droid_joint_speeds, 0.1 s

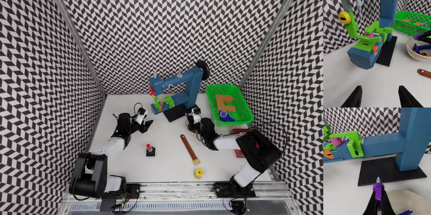R joints 29 96 34 46 4 6, 399 -101 131, 88 39 -29, 38 -92 -8, 7. L joints -8 78 34 20 32 15, 365 162 171, 69 -64 -34, -68 -73 -1, 53. Camera -120 72 884, 63 1 -78, -1 -100 -2

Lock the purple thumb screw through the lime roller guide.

[0.23, 0.60, 0.17, 0.76, 0.14, -0.20, 1.00, 0.00, 0.00, 0.00, 0.00, 0.00, 0.00, 0.42]
